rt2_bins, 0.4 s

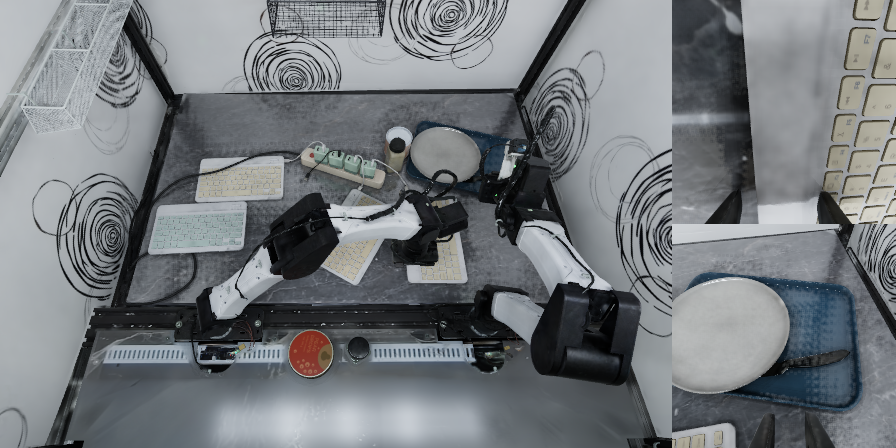R 320 -357 133, 81 -14 -57, -17 -98 -1, 21. L 149 -156 16, -1 -10 -99, 0 -100 10, 45. Camera -168 28 854, 45 0 -89, -1 -100 -1

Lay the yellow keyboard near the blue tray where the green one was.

0 128 128 128 128 128 128 197 128 127 128 128 128 128 151
